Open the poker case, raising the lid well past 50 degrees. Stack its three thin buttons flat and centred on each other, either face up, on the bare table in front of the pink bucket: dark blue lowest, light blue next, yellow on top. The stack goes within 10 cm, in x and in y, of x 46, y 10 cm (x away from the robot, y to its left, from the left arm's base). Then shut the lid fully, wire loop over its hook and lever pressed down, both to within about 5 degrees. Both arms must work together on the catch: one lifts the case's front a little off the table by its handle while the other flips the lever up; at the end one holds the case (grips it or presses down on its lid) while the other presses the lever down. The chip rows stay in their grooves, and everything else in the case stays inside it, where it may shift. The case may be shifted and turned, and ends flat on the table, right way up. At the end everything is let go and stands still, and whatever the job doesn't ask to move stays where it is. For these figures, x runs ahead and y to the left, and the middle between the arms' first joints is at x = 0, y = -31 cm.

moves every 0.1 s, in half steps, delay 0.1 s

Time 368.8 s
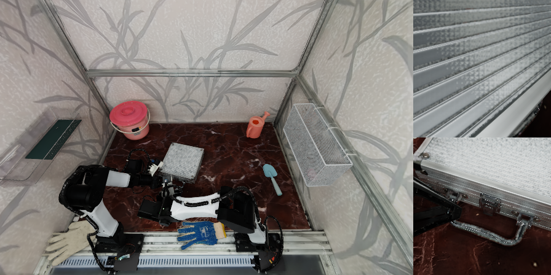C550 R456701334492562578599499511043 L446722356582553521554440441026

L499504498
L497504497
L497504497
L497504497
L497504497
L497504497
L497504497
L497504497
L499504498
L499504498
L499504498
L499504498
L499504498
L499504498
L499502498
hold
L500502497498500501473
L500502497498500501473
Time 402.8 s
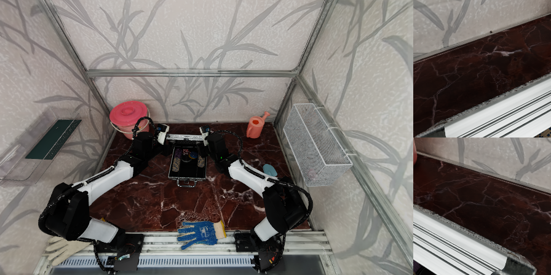C550 R492673389458542581589501546057 L453672392544540580588500452059

R471498550496482501500 L527504543491518502500
R468504552496482501500 L528506547491518502500
R468506559496482501500 L529508554491518502500
R467510555496482501500 L529512549493516501500
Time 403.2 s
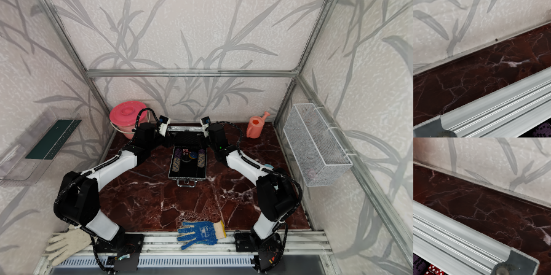C550 R492671400459542581589500545057 L454670403545540580587500451059

R467514532496480501500 L527514527493516501500
R465514518496480501500 L529514513493516501500
R466514502496480501500 L527512499493518501500
R465514495496482501500 L526510491493518501500
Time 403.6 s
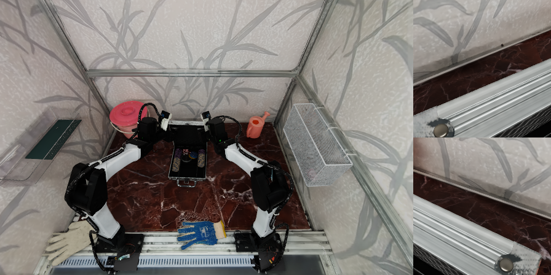C550 R492671408458542581589500546057 L454671410545541580587500451059

R482516497496488501500 L508514494493510503500
R500520503494494499500 L492516499491504505500
R513520503494494499500 L479516499491504505500
R524520501495494497500 L470514498493504503500
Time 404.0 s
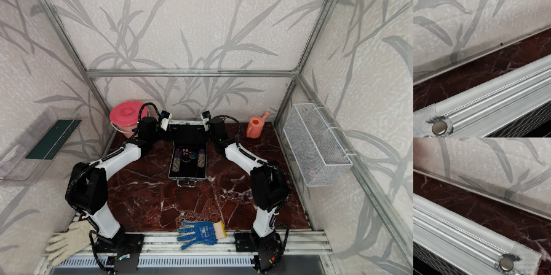C550 R492671408457542580588500547057 L454672410545542579587500450059

R532520498495496497500 L476516471495504504500
R535520489495498497500 L483518441
R541516487 L495518414
R547502488 L507502417500502503500
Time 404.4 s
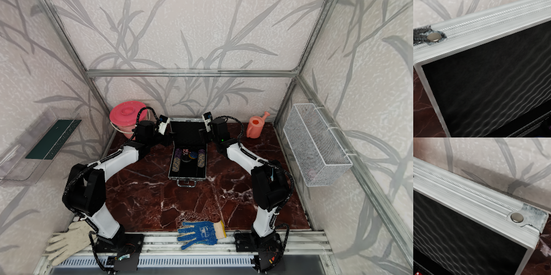C550 R494674407455545578587501549057 L450679405545548576587498450059

R551488492 L523496427501502504500
R546486496 L525498449499500506500
R542492497 L528524462489498509495
R537496495 L530542470482494512495
